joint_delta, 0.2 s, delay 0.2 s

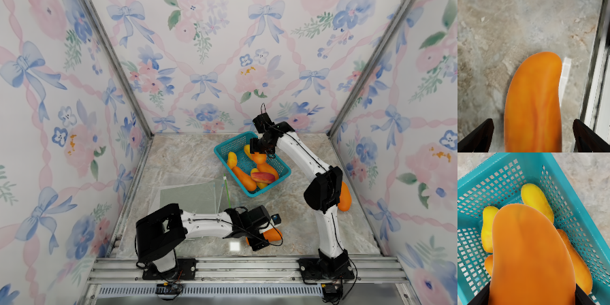R joints 28 127 129 -67 5 26, 471 -70 179, 41 12 -90, 5 -99 -11, 65. L joints -69 95 51 -15 5 3, 121 -64 54, 9 -53 -84, -96 -26 6, 84. Camera -113 73 882, 63 0 -78, 0 -100 0

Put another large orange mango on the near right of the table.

R470397413450486469496 L507430590334501519501
